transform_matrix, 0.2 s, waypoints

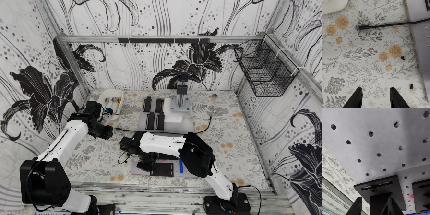R 181 32 52, -6 -16 -99, 89 -46 2, 32. L 334 249 146, 32 -12 -94, -37 -93 -1, 38. Camera -128 -11 869, 65 -3 -76, -7 -100 -2
right matrix: 0.455 0.889 -0.057 0.181 0.875 -0.458 -0.157 0.032 -0.165 0.021 -0.986 0.052; gripper: 0.032
left matrix: 0.870 -0.375 0.319 0.334 -0.355 -0.927 -0.121 0.249 0.341 -0.008 -0.940 0.146; gripper: 0.038

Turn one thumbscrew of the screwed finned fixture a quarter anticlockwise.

right matrix: 0.447 0.892 -0.066 0.180 0.877 -0.452 -0.165 0.030 -0.177 0.017 -0.984 0.047
